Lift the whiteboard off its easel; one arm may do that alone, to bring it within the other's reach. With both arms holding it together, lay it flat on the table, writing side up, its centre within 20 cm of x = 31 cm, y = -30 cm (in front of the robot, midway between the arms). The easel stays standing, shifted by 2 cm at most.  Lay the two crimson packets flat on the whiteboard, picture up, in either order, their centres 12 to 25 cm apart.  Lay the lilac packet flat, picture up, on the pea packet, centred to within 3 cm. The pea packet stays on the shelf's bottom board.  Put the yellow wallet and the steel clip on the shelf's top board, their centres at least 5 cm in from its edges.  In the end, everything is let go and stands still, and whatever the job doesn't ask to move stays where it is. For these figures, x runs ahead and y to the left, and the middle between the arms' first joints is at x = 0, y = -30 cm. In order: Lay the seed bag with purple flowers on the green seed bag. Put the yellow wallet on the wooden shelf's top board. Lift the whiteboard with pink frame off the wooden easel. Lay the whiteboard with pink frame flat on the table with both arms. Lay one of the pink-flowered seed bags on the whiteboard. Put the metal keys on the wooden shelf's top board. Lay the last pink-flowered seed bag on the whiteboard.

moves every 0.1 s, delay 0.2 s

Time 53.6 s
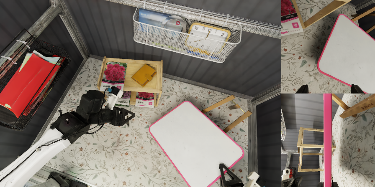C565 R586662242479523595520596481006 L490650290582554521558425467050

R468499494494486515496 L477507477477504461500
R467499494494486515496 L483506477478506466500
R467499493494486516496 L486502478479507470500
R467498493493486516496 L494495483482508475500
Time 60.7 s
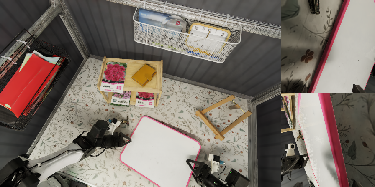C565 R563688242442553561533584458055 L483694270578562505562422507054

R509515492495498491500 L497493498501503498500
R509514494495498491500 L498493499501503498500
R510513495495499491500 L498492500501502498500
R510513496495500491500 L498492500
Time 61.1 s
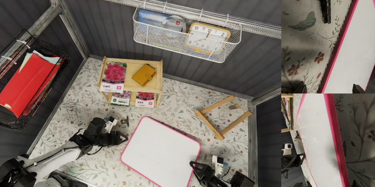C565 R564688240442554560535584458055 L481694270577563505563422505054

R510512497495500491500 L499492501
R509511497496501493500 L500494502
R507508498497501495500 L500498501
R505506498498501496500
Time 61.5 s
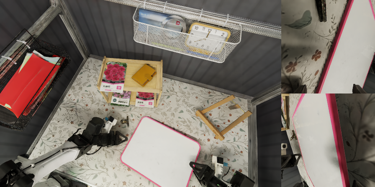C565 R565690240443558558539581457055 L480692270579562504562421504054

R502503499
R501502500
hold
hold
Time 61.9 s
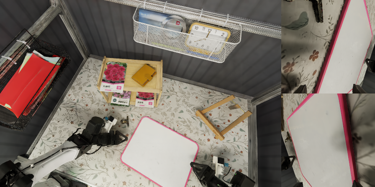C565 R567691239446561558541579455055 L480692270579561504561421504054

hold
hold
R501484499499501501500 L496486501499498500500
R504469497498503502500 L493471501498497501500
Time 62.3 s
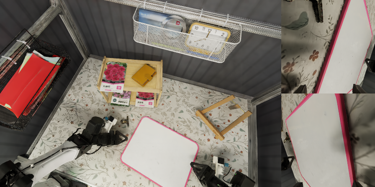C565 R567692239446561558541579455055 L480692270579561504561421504054

R512461508499511500500 L490452515503486498500
R518461517500520499500 L489442528507476495500
R520475525500530501500 L484448536509464493500
R523486533500537502500 L481457541508455491500
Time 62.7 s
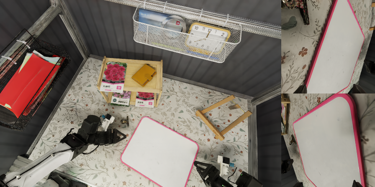C565 R570682241452562563540579453055 L479679273581558514558418504054

R523495538502543503500 L479465542509451489500
R527498541503549504500 L478468542509449488500
R531494544507554503494 L477465542511449486500
R534488546511557502494 L475460543513448484500
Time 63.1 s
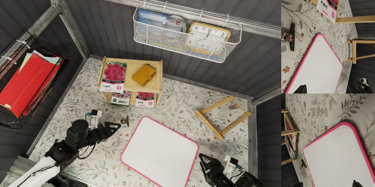C565 R574681250475563573522578441055 L474666283572548550547413517054

R533486543513556501494 L472458541515447483500
R532490537513553502500 L471455538516448482500
R531494529512549502500 L473456535516451482500
R530492525513545500500 L475455534516454482500
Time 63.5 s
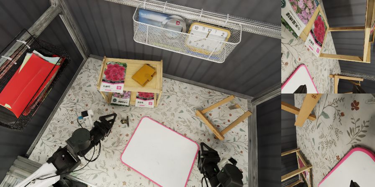C565 R577681263509560580495580440048 L471657293547533582528406522054

R530486527516545499500 L483459537515463484500
R529481529518546498500 L488467539512471486500
R527483532519544498500 L492482536508481490500
R525487532518542498500 L495492530505489494500
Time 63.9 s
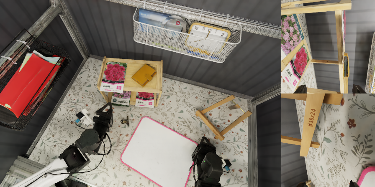C565 R582683271539555573475583451048 L469648304519519596511402517054

R526497530514531498500 L493495519503493495500
R526506527510520498500 L496495510503495496500
R525511519506512499500 L499493504503497496500
R524513514504508499500 L500494504503497496500
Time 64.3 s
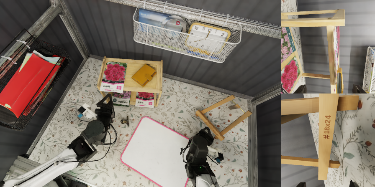C565 R587684282560547565465588469048 L468647311512517598507402516054

R518506508504506499500 L500495503502497497500
R511500505504504499500 L500496503502497497500
R506497503503503499500 L500496502501497497500
R505496503503503499500 L500498501
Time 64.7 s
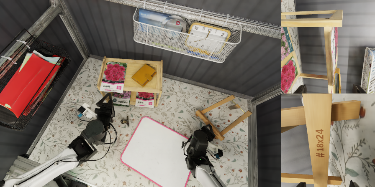C565 R592688285563546562464589471048 L468646311512515598505401514054

R504497502503503499500
R504498501502503499500
R504499500502503499500
R503500500
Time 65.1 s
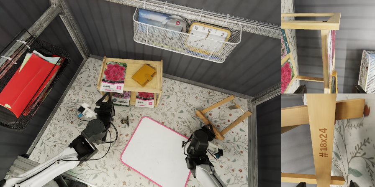C565 R592687285564545563464589473048 L468646312509514599503401514055

R503500500
hold
hold
hold
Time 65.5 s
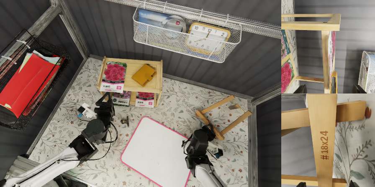C565 R593687285565544562464590474048 L468646312509514599503401514055

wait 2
R505502505 L501500509500502501500
R510503511 L502500518
R514507515 L504500522500503501500
R515510517 L503499522
